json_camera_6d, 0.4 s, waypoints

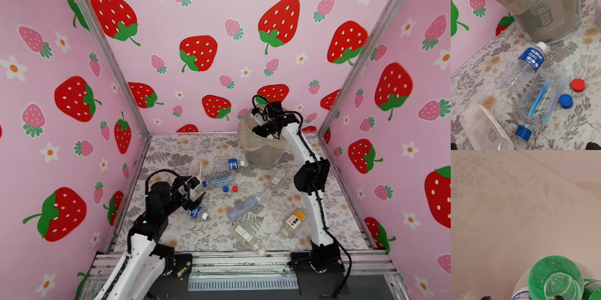R 159 -89 968, -45 14 88, 78 -43 46, 43. L -120 148 747, 54 -33 77, 67 73 -16, 86. Camera 883, -1 -64 -77
{"right": {"position": [0.159, -0.089, 0.968], "rotation": [-0.441, -0.894, -0.082, 0.777, -0.426, 0.464], "gripper": 0.043}, "left": {"position": [-0.120, 0.148, 0.747], "rotation": [0.510, -0.601, -0.615, 0.669, 0.727, -0.155], "gripper": 0.086}}

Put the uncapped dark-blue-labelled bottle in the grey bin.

{"right": {"position": [0.160, -0.077, 0.973], "rotation": [-0.448, -0.893, -0.040, 0.772, -0.409, 0.486], "gripper": 0.044}, "left": {"position": [-0.120, 0.149, 0.748], "rotation": [0.515, -0.599, -0.614, 0.666, 0.730, -0.153], "gripper": 0.087}}
